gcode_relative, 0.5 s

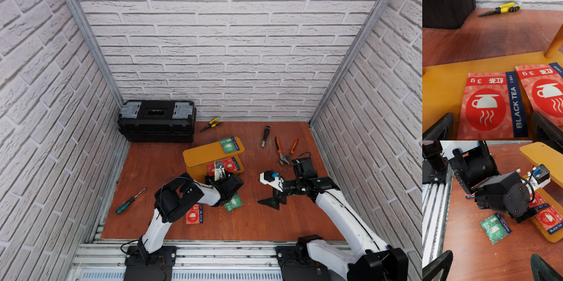R 207 -140 185, 15 80 -58, 98 -19 -1, 89. L 367 32 29, 87 17 -47, 17 -98 -2, 88. Camera -115 62 931, 61 0 -79, 0 -100 0

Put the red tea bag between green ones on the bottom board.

T1 G91 G1 X0.0 Y0.0 Z0.0 A0.0 B0.0 C0.0 S88.8
T2 G91 G1 X0.1 Y-0.1 Z0.2 A-0.1 B-0.1 C-0.1 S88.8
